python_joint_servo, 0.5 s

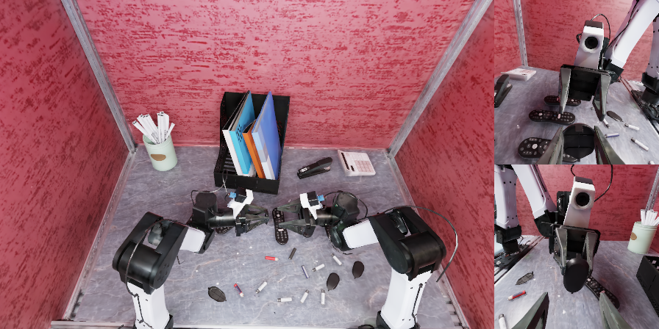R joints 17 112 41 76 -73 4, 312 -41 165, -1 100 0, 100 1 1, 52. L joints -22 106 40 63 63 -5, 312 17 171, 9 -100 -4, -99 -9 13, 33. Camera -111 81 910, 65 -1 -76, -1 -100 1
right.servo_j([0.300, 1.958, 0.710, 1.318, -1.280, 0.064])
right.gripper.move(0.052)
left.servo_j([-0.390, 1.856, 0.698, 1.092, 1.092, -0.083])
left.gripper.move(0.033)

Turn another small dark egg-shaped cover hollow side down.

right.servo_j([0.301, 1.962, 0.709, 1.320, -1.273, 0.064])
right.gripper.move(0.053)
left.servo_j([-0.396, 1.886, 0.770, 1.134, 1.166, -0.020])
left.gripper.move(0.000)
